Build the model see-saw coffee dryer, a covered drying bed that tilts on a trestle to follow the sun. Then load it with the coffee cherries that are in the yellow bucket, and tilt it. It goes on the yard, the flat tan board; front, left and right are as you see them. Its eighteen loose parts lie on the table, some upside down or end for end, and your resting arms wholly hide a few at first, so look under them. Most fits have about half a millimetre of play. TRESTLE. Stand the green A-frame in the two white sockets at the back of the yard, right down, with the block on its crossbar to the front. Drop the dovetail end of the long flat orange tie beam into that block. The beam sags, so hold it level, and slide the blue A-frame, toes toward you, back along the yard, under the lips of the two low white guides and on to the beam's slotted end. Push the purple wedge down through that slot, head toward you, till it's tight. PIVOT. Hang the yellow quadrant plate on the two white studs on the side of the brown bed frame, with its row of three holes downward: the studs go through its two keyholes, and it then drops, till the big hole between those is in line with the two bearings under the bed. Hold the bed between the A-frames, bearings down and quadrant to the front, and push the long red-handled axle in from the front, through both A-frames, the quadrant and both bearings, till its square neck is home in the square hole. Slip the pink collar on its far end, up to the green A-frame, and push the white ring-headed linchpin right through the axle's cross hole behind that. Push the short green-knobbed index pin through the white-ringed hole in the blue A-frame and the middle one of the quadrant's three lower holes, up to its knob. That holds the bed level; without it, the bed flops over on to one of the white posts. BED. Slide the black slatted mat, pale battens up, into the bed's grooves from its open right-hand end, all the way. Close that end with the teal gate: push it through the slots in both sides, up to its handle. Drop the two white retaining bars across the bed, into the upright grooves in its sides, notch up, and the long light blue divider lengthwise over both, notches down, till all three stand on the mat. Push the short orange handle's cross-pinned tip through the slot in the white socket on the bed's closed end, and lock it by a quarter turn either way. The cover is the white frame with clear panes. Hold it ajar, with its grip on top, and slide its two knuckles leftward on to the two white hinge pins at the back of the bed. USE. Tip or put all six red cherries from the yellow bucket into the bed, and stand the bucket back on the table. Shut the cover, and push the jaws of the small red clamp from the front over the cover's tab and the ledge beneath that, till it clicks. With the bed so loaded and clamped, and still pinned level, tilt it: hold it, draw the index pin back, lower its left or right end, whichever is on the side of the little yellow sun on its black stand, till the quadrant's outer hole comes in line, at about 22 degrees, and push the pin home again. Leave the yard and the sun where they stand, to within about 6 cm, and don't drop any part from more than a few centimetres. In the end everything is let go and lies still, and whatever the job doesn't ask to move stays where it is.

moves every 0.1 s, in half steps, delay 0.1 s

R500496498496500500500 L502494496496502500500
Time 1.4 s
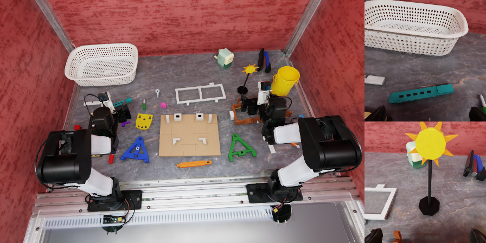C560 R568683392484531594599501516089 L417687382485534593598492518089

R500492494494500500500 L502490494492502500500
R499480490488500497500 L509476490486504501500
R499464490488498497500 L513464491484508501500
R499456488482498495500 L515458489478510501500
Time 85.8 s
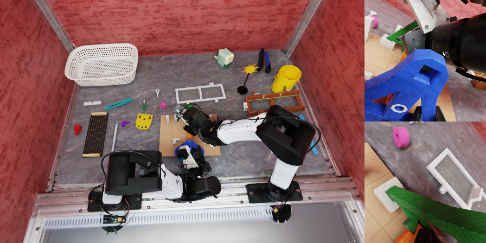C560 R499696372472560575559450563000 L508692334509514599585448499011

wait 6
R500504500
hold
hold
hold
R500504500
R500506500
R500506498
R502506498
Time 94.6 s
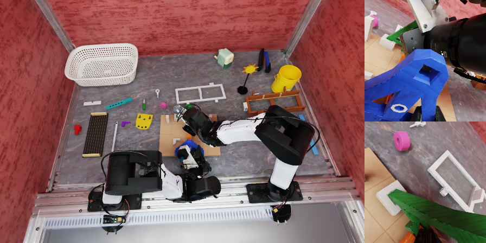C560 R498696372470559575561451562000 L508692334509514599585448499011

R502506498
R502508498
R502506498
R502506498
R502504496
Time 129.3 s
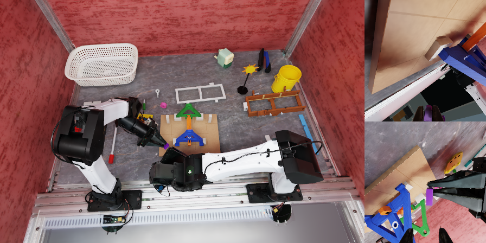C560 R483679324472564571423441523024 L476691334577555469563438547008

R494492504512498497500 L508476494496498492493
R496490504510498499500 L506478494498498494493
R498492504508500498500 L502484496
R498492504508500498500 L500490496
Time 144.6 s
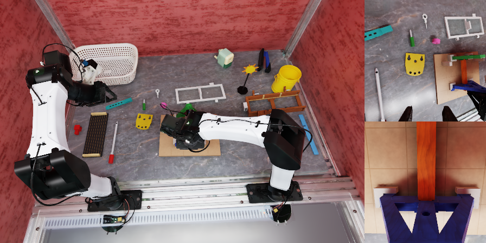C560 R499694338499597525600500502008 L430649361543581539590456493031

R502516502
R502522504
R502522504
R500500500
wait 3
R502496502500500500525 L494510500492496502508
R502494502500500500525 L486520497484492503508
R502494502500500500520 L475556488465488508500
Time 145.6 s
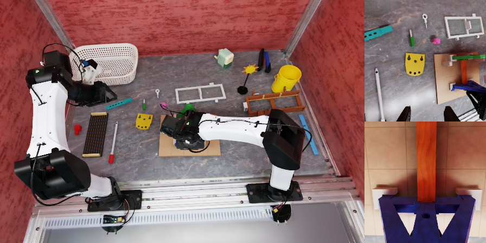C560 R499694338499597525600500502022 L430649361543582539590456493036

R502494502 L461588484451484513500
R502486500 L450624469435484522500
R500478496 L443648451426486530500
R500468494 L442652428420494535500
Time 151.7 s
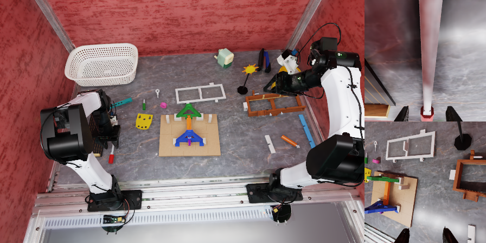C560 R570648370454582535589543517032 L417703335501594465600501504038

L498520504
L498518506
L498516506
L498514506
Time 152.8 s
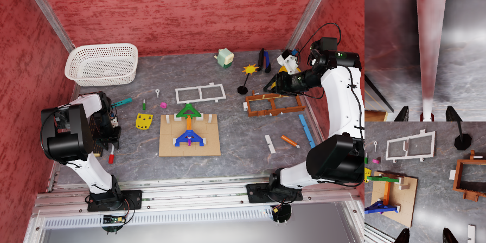C560 R570648370454582535589543517032 L417705335501594466600501504038

L500508504498500500461
L500506504498500500483
L500506504498500500492
L500506502498500500492
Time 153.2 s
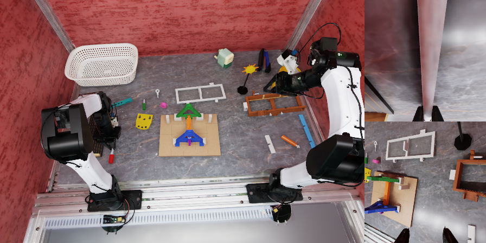C560 R570648370454582535589543517032 L417705335501594466600501504008

L500506502500500500492
L500504502
L500506502
L500504502
L500504502
L500506502
L500504502
L500504502
L500504502
L500494502
L500484500
L500476500
L500468500
L502454498
L504442494
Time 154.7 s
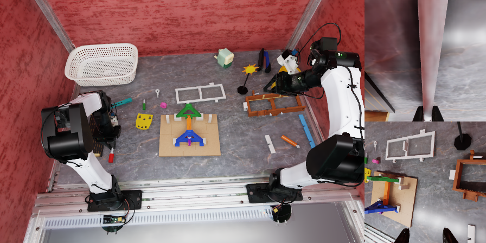C560 R570648370454582535589543517032 L417704336501594466600501504008

L521442489500486500492
L539446484502474500492
L557460477504456498492
L570472476504444498492
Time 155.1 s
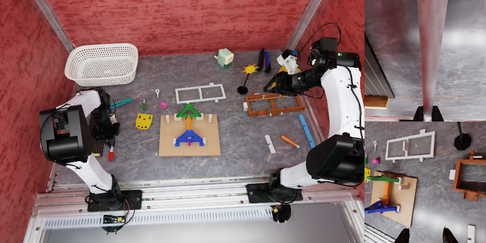C560 R570648370454582535589543517032 L418700336502594466600502509008

L578480475502430496492
L579484481502422498492
L579484493502422496492
L576484502502426496492
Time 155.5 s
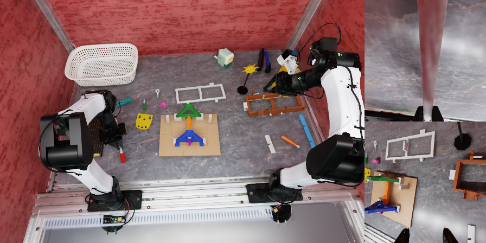C560 R570648370454582535589543517032 L429698333512594469592502540008

L570494508500438494492
L568504510500448492492
L552516507500462492492
L536522504500474494492
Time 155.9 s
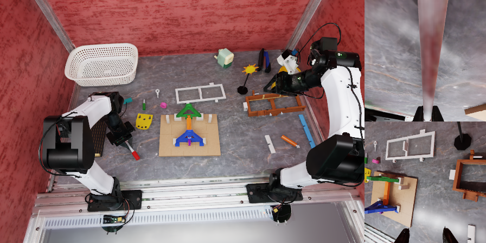C560 R570648370454582535589543517032 L439699334521594473577501564008

L522516503500484496492
L514508501500492496492
L512500499
L510496497
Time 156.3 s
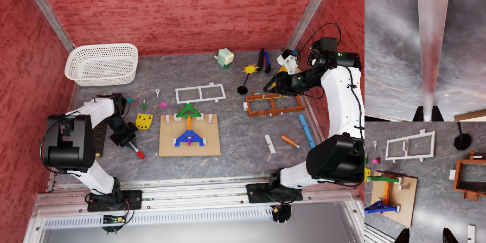C560 R570648370454582535589543517032 L441702335524594475571500570008

L508496492
L508496492
L506496492
L504496494
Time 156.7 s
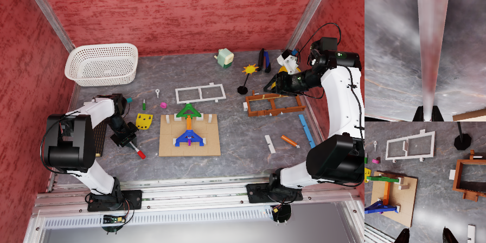C560 R570648370454582535589543517032 L442702335525594476571500570008

L502496496
L500496496
L500494498
L500494498
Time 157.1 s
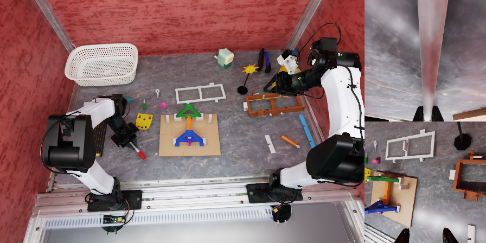C560 R570648370454582535589543517032 L442702335526593475571499570008

L500496498
hold
hold
hold
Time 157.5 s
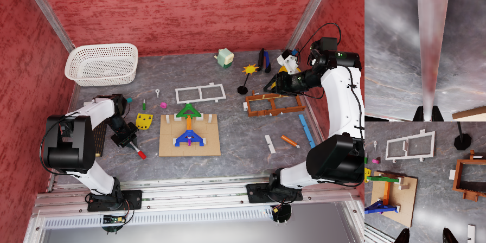C560 R570648370454582535589543517032 L443702335526594476571499570008

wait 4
L500502502
L500506502
L500510500
L500512502
L500514504504500502492
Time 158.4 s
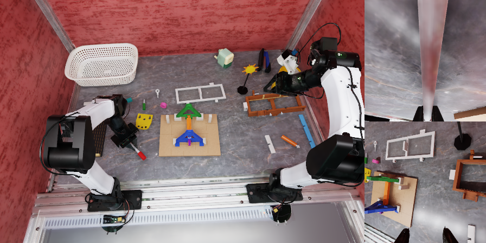C560 R570648370454582535589543517032 L443702334526593475571500570008

L500516508
L499516510
L497514514
L497514516
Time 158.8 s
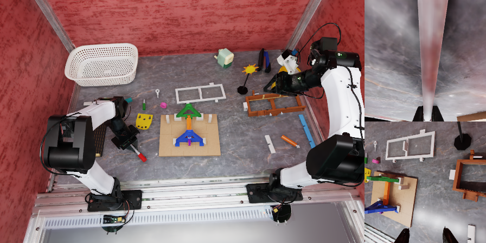C560 R570648370454582535589543517033 L443704333525593474571500570008

L497514514
L497514512
L497512510
L497510510
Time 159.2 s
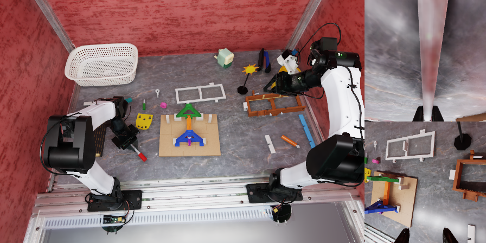C560 R570648370454582535589543517033 L443704333525594475571499570008

L498510508
L497510510
L498510508
L496508504
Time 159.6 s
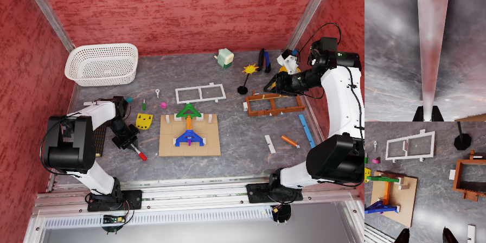C560 R570648370454582535589543517033 L443705334525594477571498570008

L496506502
L498502500
hold
hold
R500504502500490496500 L500500500500500500525
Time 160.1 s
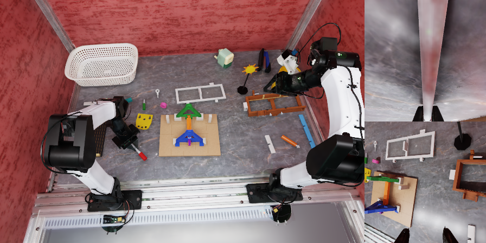C560 R570648370454582535589543517033 L443705335525594477571498570008

R498508504500480492500 L502498500500500500525
R500528508501462486500 L502498500500500500520
R501542512505448480500
R505562512507430476500 L498488504
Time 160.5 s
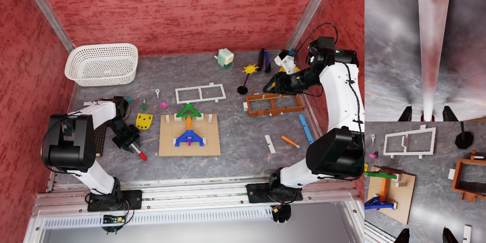C560 R570650371454583531589541521033 L443705335525594477571499570032

R511574513512418475500 L496480506
R521578513516412473500 L491468510
R527576512518408473500 L489456511
R535572510522406473500 L483442515
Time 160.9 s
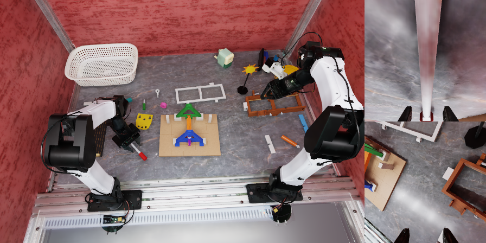C560 R572664374455588514578531554033 L443704336525594477571499570032

R543568511522404473500 L477432513500500498500
R553564511524402473500 L467420524508508492500
R563560512524404473500 L458414532517516487500
R571556512522410473500 L453400545533528484500
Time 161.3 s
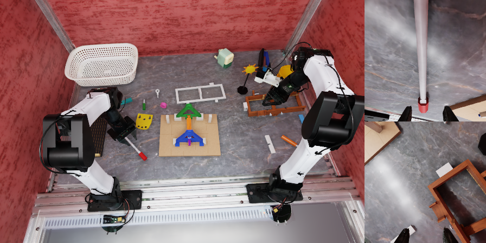C560 R576675375461592503554520582033 L440697340526594478570497571032

R575550512522416471500 L455390553543538481500
R572544510518426473500 L467374558557548481500
R566540510516436475500 L474364561567554482500
R550542505509450481500 L489360551573558486500
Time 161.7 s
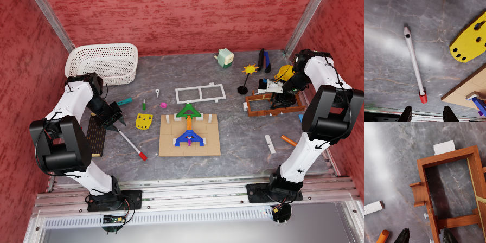C560 R588684377474597500516504599033 L430681351530595495579478557032

R538544500505462484500 L497356546577558489500
R522536493501476490500 L508364537573554492500
R513528489496486496500 L514372531570550494500
R507516488496492498500 L519392523562544496500
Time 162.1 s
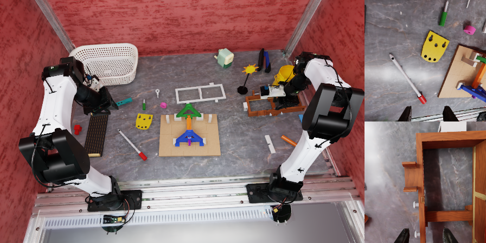C560 R593688379482598502500498600033 L427663359534592519588461527032

R505514488494494500500 L521406517558538497500
R503514484494496500500 L517432513548530499500
R503514484492496502500 L515448513542524498500
R501512486492498502500 L511462517532516498500
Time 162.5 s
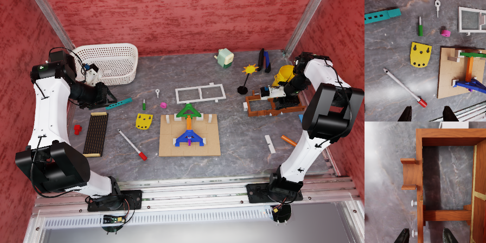C560 R594689379483598502497498600033 L429653360539587531590458504032

R501506490 L507472514524510497500
R498500492 L505476512520508497500
R498498492 L505478510518506497500
R498498496 L503478510518506497500
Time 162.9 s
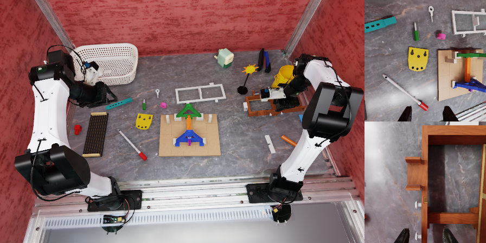C560 R594690378482598499496500600033 L430652361540585535590457498032

L504480508514504499500
L504484506510502499500
L502490504
L502496502
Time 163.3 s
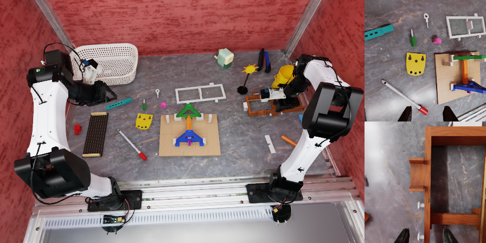C560 R594690377482598498496501600033 L430650362542582539590457494032

hold
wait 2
R498512504504500498500
R494524504
R494524504
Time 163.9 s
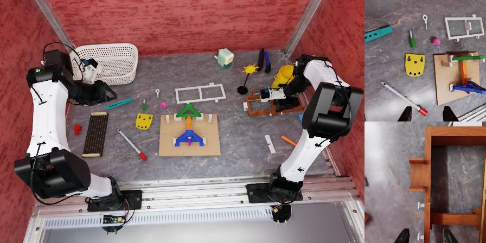C560 R594691377482598498496501600033 L430649362542581540590457493032

R494522508
R495520512506500498500
R494524508
R492524506
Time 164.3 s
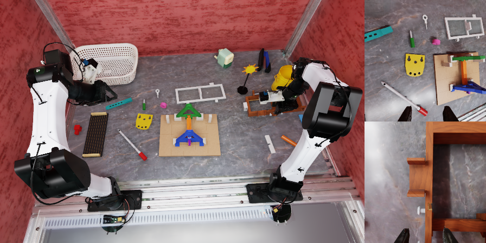C560 R594694377482598499496501600033 L430649362542581540590457493032

R492524508
R491518510
R494518508
R494518506
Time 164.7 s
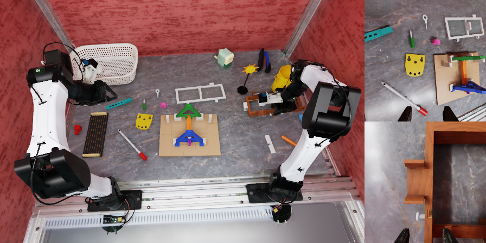C560 R593696377483598500496500600033 L430649362542581540590457493032

R494516504
R494512504
R494510504
R494508502
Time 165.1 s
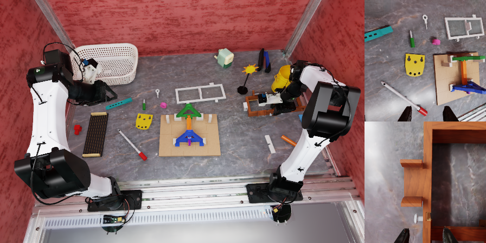C560 R593697378483599500496499600033 L430649362542581540590456494032

R494506502
R496504502
hold
hold
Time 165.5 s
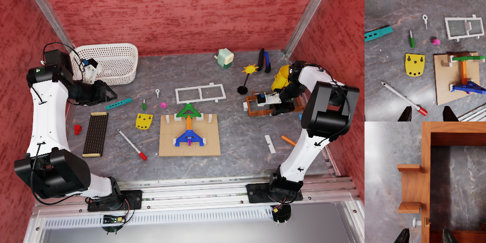C560 R593698378483599500496499600033 L430649362542581540590456494032

R500500500500500500467
R500498498500500500467
R500500498500500500486
R500498500500500500493
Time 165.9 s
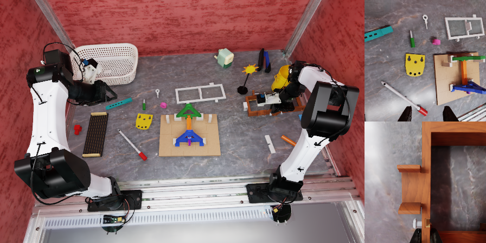C560 R593698378483599500496499600007 L430649362542582540590457494032

R500498500500500500493
R500498500500500500493
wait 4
R502490498
R504482494
R504476492
R503468488
R501460486
R501452484
R499444484
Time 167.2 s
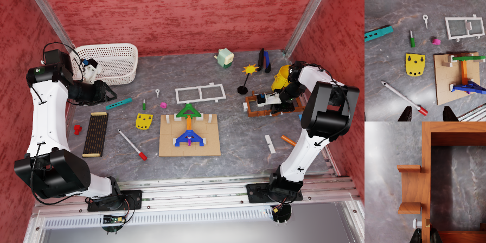C560 R592698377482598498496501600007 L430649362542582540590457494032

R499438488506500496493
R491440489510504495493
R483446489510506493493
R465460488508512492493
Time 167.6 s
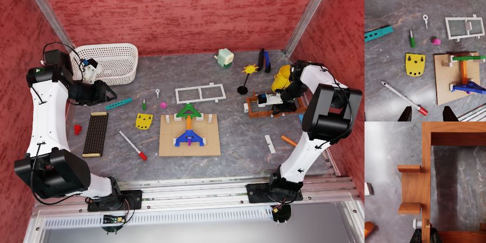C560 R592693374483599497497502600007 L430649362542582540590457494032

R451474483506516494493
R443482487506520496493
R444480497510524497493
R446476507514526499493
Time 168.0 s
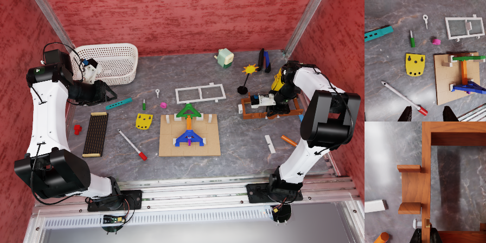C560 R583692370485599497502504600007 L430649362542582540590457494032

R445476511514528501493
R445476511514532503493
R443476509514534503493
R445480511512536505493
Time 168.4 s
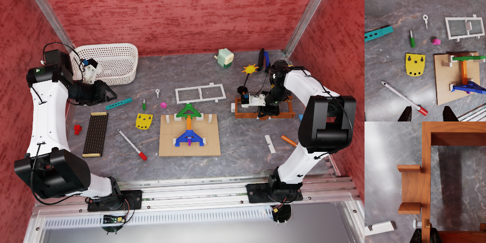C560 R575691369486599499512502599007 L430649362542582540590457494032

R449482513512534507493
R465484516512530507493
R475492517512526505493
R481494519512522505493
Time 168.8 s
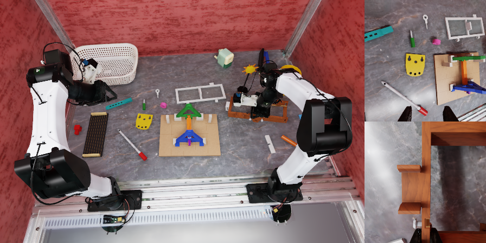C560 R567692368486599501527503596007 L430649362542582540590457494032

R483494521514518505493
R487492521514514505493
R491494521514510505493
R491496519512506505493
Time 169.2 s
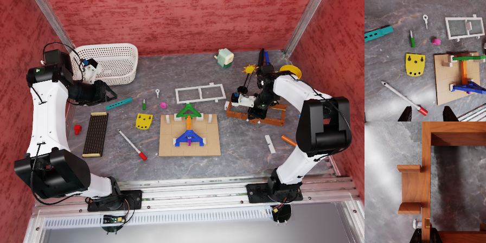C560 R565694368486599502535503594007 L430649362542582540590457494032

R493498520512504505493
R491500519512502503493
R493496518512502503493
R493494518510500503493
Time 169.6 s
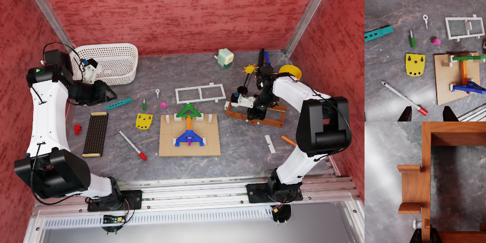C560 R565695368486599503537503593007 L430649362542582540590457494032

R495490518510500503493
R495490518510500503493
R495490516510500503493
R495490516510500503493
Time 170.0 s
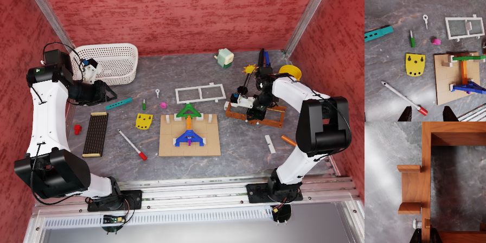C560 R564696368486599503537502593007 L430649362542582540590457494032

R495490514508500502493
R497490510506500502493
R498490506
R498490504
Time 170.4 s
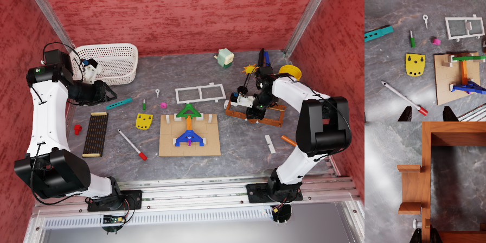C560 R564696369485599506537500593007 L430649362542582540590457494032

R498492504
R498492504
R498494502
R498496502
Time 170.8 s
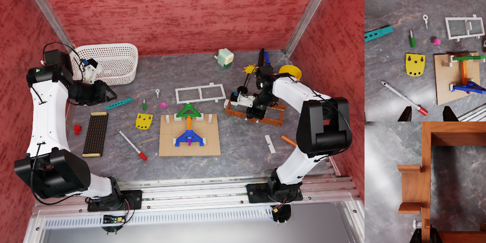C560 R564695370485599506537500593007 L430649362542582540590457494032

R498496502
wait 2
R502504502
R504508502
R504512504
R504518502500502500493
R502520500
